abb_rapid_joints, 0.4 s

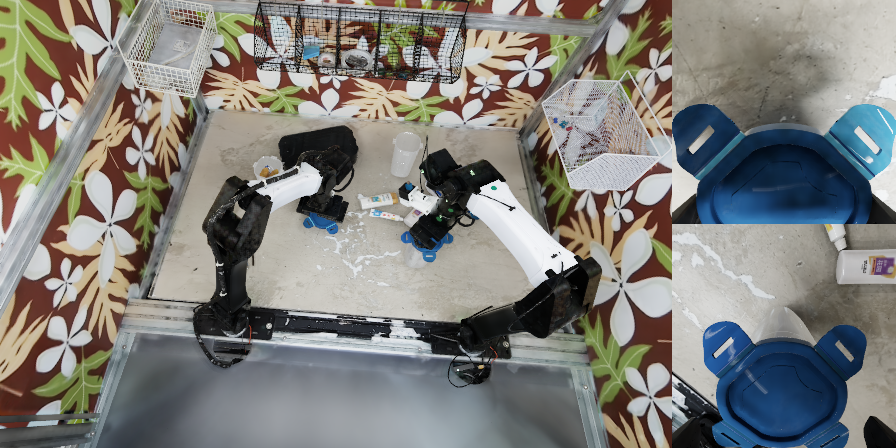R joints 29 83 79 -80 -1 -21, 225 -172 177, 6 5 -100, 77 -63 1, 93. L joints -34 110 79 -53 -2 -23, 318 102 51, 11 -2 -99, -18 -98 0, 86. Camera -178 43 944, 47 2 -88, 7 -100 2
T_ROB_R: MoveAbsJ [29.0,83.0,78.6,-80.1,-1.0,-20.9], vmax, fine, tool0;
T_ROB_R: g_MoveTo 93.1;
T_ROB_L: MoveAbsJ [-33.5,109.8,79.3,-53.3,-2.3,-23.1], vmax, fine, tool0;
T_ROB_L: g_MoveTo 85.9;

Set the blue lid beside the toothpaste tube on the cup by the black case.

T_ROB_R: g_MoveTo 94.2;
T_ROB_L: MoveAbsJ [-28.0,103.9,91.3,-74.1,-5.3,-46.8], vmax, fine, tool0;
T_ROB_L: g_MoveTo 82.7;
